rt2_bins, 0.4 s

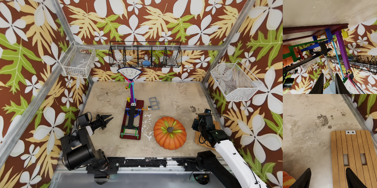R 224 -331 133, 61 -28 -74, -39 -92 3, 59. L 286 286 111, 65 -71 -29, 76 58 28, 19. Camera -118 66 881, 63 0 -78, 0 -100 0

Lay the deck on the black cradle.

0 115 93 111 129 130 126 89 128 128 128 128 128 128 200
